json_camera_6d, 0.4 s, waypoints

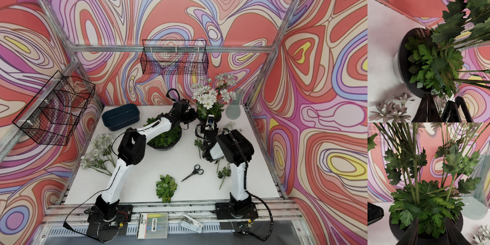R 164 -18 951, 16 -81 56, 99 11 -13, 31. L 85 -45 972, 69 -11 72, 63 -39 -67, 4. Camera 857, 1 -64 -77
{"right": {"position": [0.164, -0.018, 0.951], "rotation": [-0.044, -0.577, -0.816, 0.986, 0.108, -0.129], "gripper": 0.031}, "left": {"position": [0.085, -0.045, 0.972], "rotation": [-0.357, -0.913, 0.197, 0.633, -0.391, -0.668], "gripper": 0.004}}

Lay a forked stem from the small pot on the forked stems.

{"right": {"position": [0.167, -0.030, 0.943], "rotation": [-0.051, -0.555, -0.830, 0.968, -0.232, 0.096], "gripper": 0.031}, "left": {"position": [0.085, -0.045, 0.972], "rotation": [-0.357, -0.913, 0.198, 0.634, -0.392, -0.667], "gripper": 0.003}}
